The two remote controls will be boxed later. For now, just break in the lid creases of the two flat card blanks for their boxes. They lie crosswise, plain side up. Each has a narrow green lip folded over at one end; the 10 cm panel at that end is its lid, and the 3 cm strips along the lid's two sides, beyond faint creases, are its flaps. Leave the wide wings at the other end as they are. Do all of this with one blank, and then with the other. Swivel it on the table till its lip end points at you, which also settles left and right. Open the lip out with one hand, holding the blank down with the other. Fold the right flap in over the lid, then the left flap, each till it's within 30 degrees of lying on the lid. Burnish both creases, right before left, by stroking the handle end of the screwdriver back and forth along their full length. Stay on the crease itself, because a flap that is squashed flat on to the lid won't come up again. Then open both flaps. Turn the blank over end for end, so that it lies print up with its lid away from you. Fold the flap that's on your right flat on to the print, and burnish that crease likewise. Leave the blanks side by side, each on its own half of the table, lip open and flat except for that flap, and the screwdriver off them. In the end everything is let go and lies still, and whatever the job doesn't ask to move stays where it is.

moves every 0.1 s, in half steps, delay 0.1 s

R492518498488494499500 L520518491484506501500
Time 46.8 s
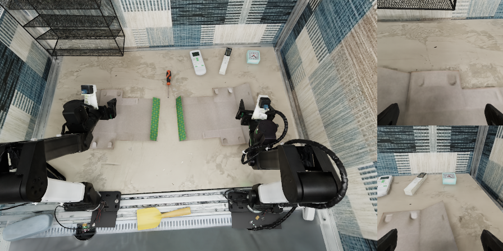C568 R569673346507517598600500493093 L415683353509546588600494493093

R486536495474486497500 L539536482470512503500
R473546487462476496490 L575544475454524504495
R463546480456468496490 L603540473446534508495
R455536478456464498486 L629520478444542507492
R451536472454460498491 L639510476444548509494
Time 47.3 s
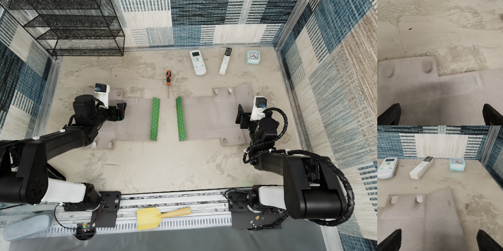C568 R566679343497534594600497504080 L432687351522564574597492478086

R449530470452458498485 L643508478444550509492
R449524468452456498490 L643516474444550509495
R440526463450452496484 L635516472444548509493
R432532455446448496489 L629510472448548510495
R432530451444446495482 L617506475452544508494
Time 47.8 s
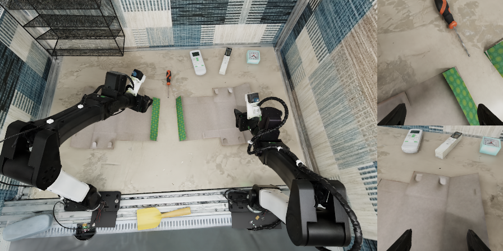C568 R557681340476559577595499531052 L466683355540581542584485448074

R434522449444446497488 L607506475454542508500
R436516447442444497480 L595510472456538508495
R436516443440444497486 L587510470458536508500
R436512445440442497479 L579510470462532508495
R436510447440442497487 L573508471466530506500
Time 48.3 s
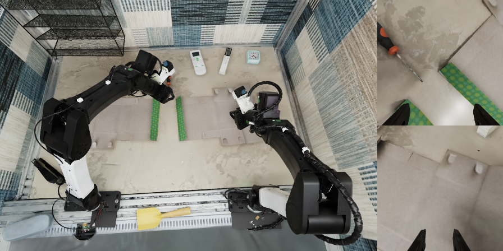C568 R548681337461578550583506555024 L486681358545587520573477435068

R431520471448446498483 L571514485474526505500
R424530493456450498489 L570520497480524501500
R432558499470464501489 L560544507488520499500
R444576499480478503500 L550566508494516498500
R465566484486490503500 L518568495492510502500
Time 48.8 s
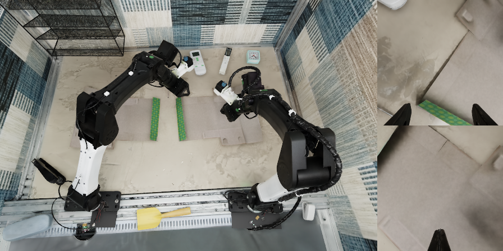C568 R537689340456587520568518571000 L500685363547587510564473428066

R473550485490494506500 L498556490492504502500
R485522487494498506500 L494526490
R490502494496500506500 L494510490
R492498492496500506500 L500498490
R493498488494500506500 L500494492
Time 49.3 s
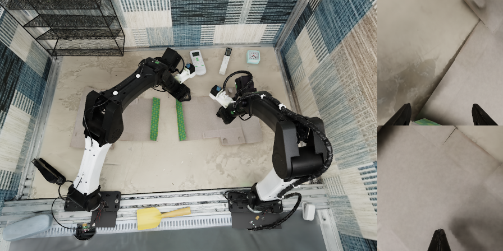C568 R536694340456588519567518572000 L500692362546588507564472428066

R493498488494500506500 L500494492
R493498488494500506500 L500494490
R493498488494500506500 L500494490
R493498488494500506500 L500494490
R493498488494500506500 L500496492
R493500488494500504500 L498496492
R496500490494500502500 L498496494
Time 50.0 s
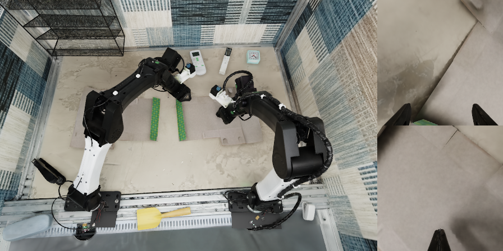C568 R535694340454587519566520572000 L501692362547588506563471428066

R498500490 L496496494
R498500494 L498494496
L498494498
L498492498
L500492500
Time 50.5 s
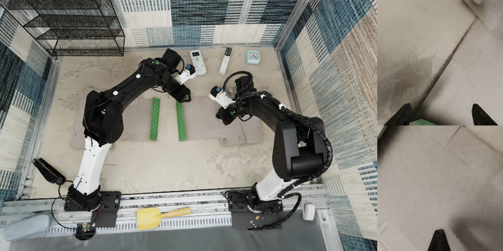C568 R535694338454587516566522572000 L500692361547588505563471428066

L500490502
L500490502
L500492502
L500494502
L500496502
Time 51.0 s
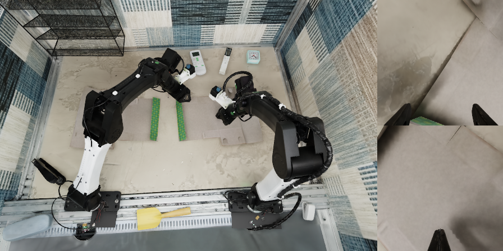C568 R535694338454587516566522572000 L500691361547588505563471428066

hold
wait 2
R502514506 L497522512
R504532508 L495540520500498498500
R502540506 L503542516502500498500
R502546502 L512546509504502496500
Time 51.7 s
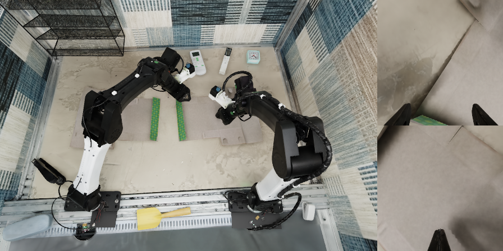C568 R535696340454587517566521572000 L500691363548587507563472428066

R504546492 L514554495
R507548486496500498500 L512558491498502500500
R511548474490500494500 L510534494500500500500
R518546467486502491500 L512514497502496500500
R518542467484502489500 L503516484498484506500
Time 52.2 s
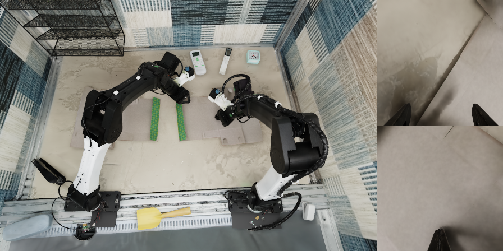C568 R535699339454587517566521572000 L500697361548588507563471427066

R520538467484502489500 L493516472493472514500
R517538471486502489500 L482514457487458521500
R517538473486502491500 L476516447483448527500
R517538473486502491500 L477516435479440527500
R517538473488502489500 L479516425475436529500
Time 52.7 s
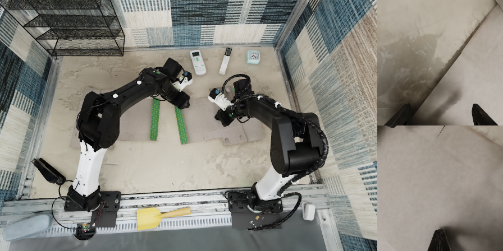C568 R534699339453587516566522572000 L497698352535593510581475447066

R517536475488502489500 L486514419473434525500
R519538475488502489500 L494516418475434523500
R519536475488502489500 L498516412475434519500
R517536475488502489500 L502514408475432517500
R517536477488502489500 L512512406477432511500
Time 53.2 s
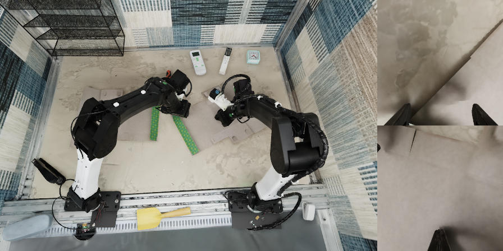C568 R535699339453587516566522572000 L496698339520598509597482482066

R517536477488502489500 L522512411480432507500
R515536477488502491500 L530510415484432501500
R513534477488502491500 L538512416488432497500
R513534479490500492500 L542516410490432496500
R513534479490500492500 L544518412492432496500
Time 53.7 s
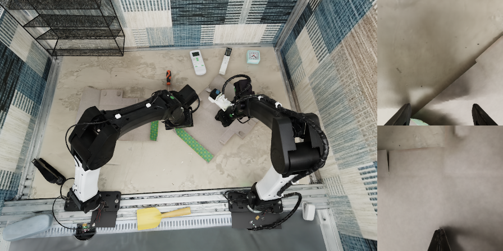C568 R535699338453587516566523572000 L498698325514599510597485516066

R513534479490500492500 L554518422492434496500
R500500500500500500500 L500500500500500500500
R500500500 L500500500500500500500
L494500510
hold
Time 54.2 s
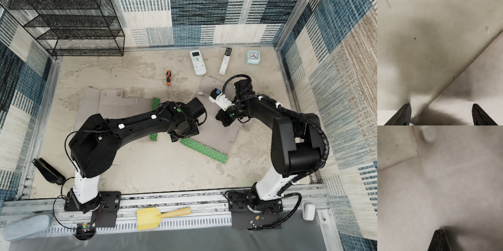C568 R535699339454587517567522571000 L501698319514599510594484529066

L504504492
L500508494
L500508496
L498508498
L496508500
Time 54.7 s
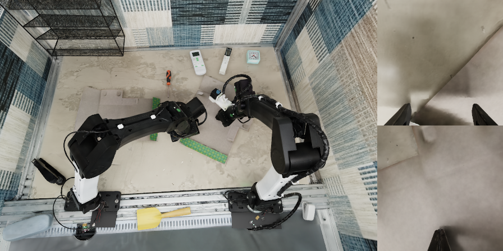C568 R535699339454587517567522571000 L502698318514598510594483529066

L496508502
R505528476488498493500 L519522475498474504500
R510556454479498487500 L544536448496452504500
R510546464482498489500 L555536436496446504500
R509534474488500491500 L555534434494446502500
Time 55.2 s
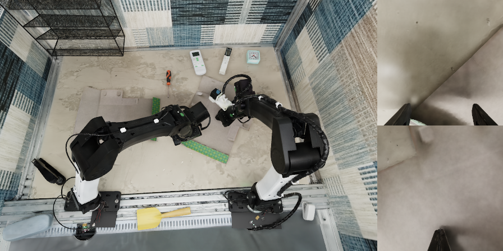C568 R535699339454587516567522571000 L506699314510599514589485542066

R500500500500500500500 L500500500500500500500
R500500500 L500500500500500500500
L498502504
L502502496
L502502496
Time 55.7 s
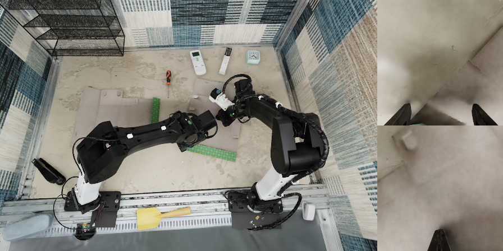C568 R535699339454587516567522571000 L508699312509598516587484547066

hold
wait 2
R505528476490500494500 L513512483490496498500
R508556454481498487500 L527524467482490495500
R510544464484500489500 L534522463486480495500
R509534474488500491500 L536520464492470500500
